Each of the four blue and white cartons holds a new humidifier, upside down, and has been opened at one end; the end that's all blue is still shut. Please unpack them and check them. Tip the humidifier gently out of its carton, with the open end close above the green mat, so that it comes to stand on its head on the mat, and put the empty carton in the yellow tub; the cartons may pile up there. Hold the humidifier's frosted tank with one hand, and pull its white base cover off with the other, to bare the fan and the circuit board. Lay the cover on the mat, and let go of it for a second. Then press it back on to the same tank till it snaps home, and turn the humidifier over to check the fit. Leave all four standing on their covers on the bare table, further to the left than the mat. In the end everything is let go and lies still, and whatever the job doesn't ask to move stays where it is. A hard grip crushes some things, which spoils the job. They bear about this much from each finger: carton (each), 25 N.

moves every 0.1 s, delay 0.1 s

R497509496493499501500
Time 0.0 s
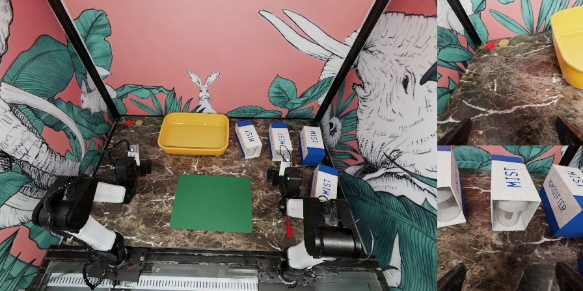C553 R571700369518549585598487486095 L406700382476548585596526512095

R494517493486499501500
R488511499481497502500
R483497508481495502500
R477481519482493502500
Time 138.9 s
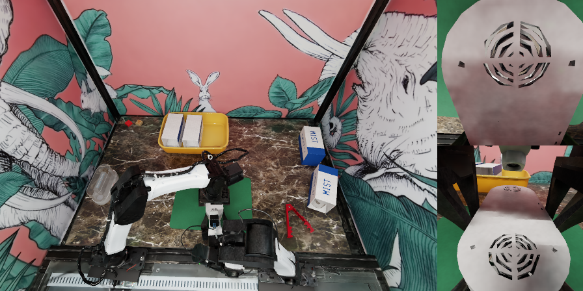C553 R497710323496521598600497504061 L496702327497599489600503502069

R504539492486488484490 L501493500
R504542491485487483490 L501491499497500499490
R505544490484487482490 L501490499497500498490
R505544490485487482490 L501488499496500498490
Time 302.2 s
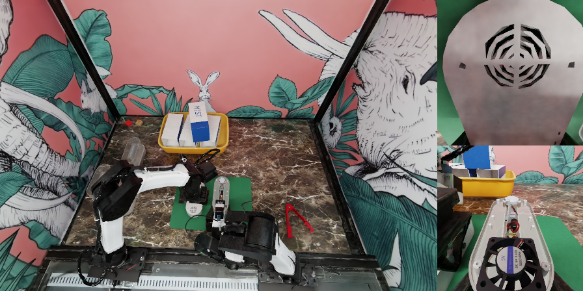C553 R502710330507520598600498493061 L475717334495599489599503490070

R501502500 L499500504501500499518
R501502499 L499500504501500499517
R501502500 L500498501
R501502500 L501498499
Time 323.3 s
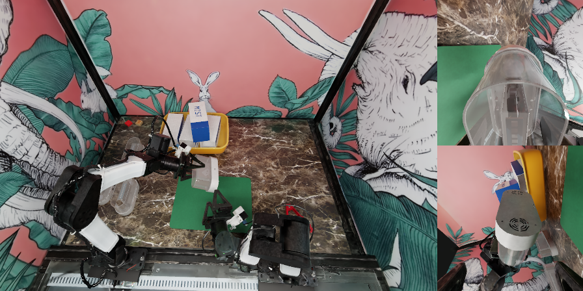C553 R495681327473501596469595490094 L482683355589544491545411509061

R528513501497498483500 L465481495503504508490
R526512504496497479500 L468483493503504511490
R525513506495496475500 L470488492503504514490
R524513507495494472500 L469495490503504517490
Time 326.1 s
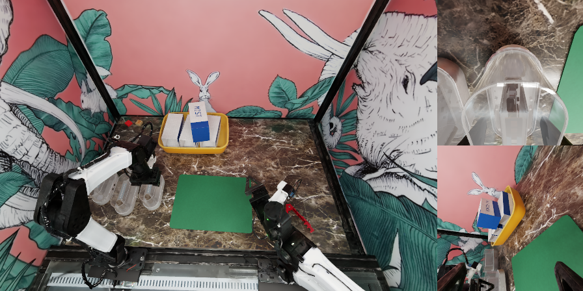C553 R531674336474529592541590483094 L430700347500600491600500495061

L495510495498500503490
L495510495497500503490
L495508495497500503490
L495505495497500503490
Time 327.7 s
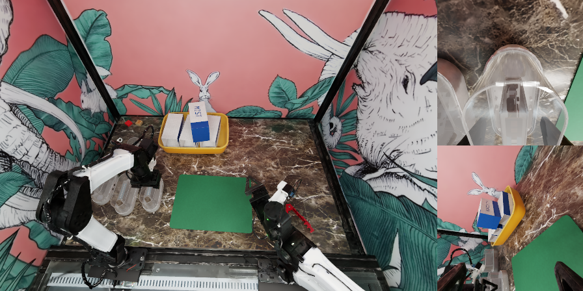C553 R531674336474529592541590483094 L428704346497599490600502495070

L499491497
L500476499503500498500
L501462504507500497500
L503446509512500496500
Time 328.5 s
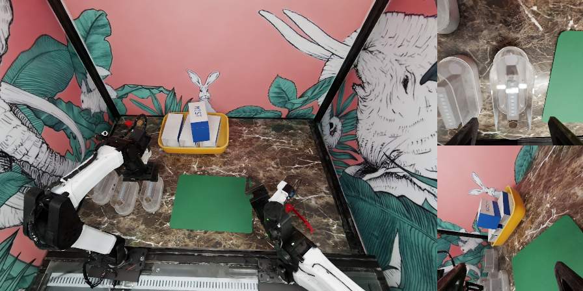C553 R531674336474529592541590483094 L428688346500600499600500495079

L501494502
L502494505503500498500
L502494506503500498500
L503494507503500498500
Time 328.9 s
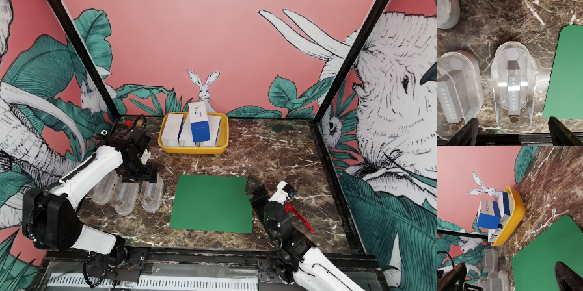C553 R531674336474529592541590483094 L428687345499600497600501495079

L502494506503500498500
L502495505503500499500
L502498503
L502498502
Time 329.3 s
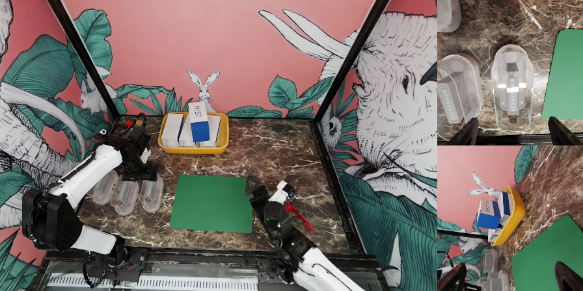C553 R531674336474529592541590483094 L428686346500600498600500495079

L501499502
L501499501
hold
hold
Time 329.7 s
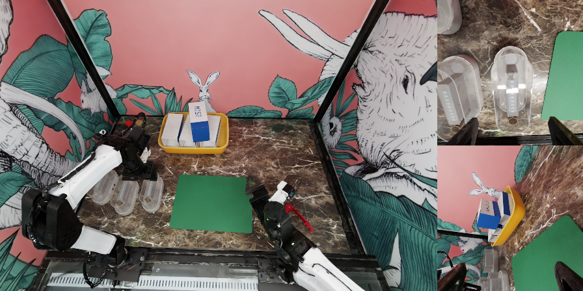C553 R531674336474529592541590483094 L428686346500600500600500495079

hold
hold
hold
hold
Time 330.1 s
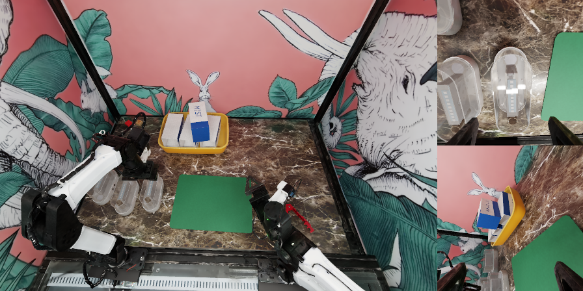C553 R531674336474529592541590483094 L428686346500600500600500495079

hold
hold
hold
hold
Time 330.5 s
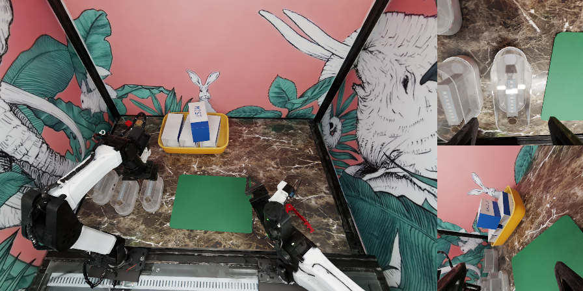C553 R531674336474529592541590483094 L428686346500600500600500495079

hold
hold
hold
hold
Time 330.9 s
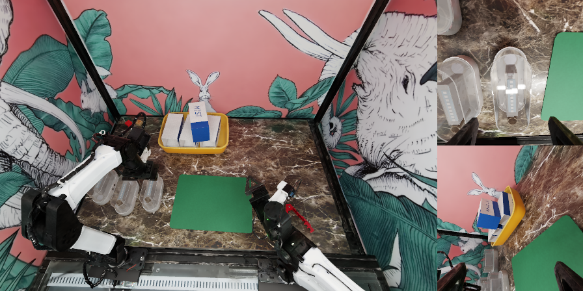C553 R531674336474529592541590483094 L428686346500600500600500495079

done
